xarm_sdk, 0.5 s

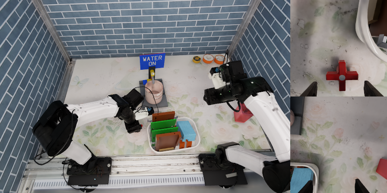R 236 -265 213, 46 8 -89, 17 -98 0, 59. L 189 89 53, 7 -25 -97, -96 -26 0, 69. Camera -179 35 836, 57 0 -82, -3 -100 -2
right.set_servo_cartesian([235.7, -265.5, 213.4, -179.7, -27.6, 9.8])
right.set_gripper_position(541)
left.set_servo_cartesian([189.4, 88.6, 53.0, 180.0, -14.9, -74.7])
left.set_gripper_position(636)

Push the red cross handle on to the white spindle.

right.set_servo_cartesian([235.7, -265.5, 213.2, -179.7, -27.6, 9.8])
right.set_gripper_position(545)
left.set_servo_cartesian([188.9, 83.2, 27.6, 179.8, -15.4, -75.2])
left.set_gripper_position(638)
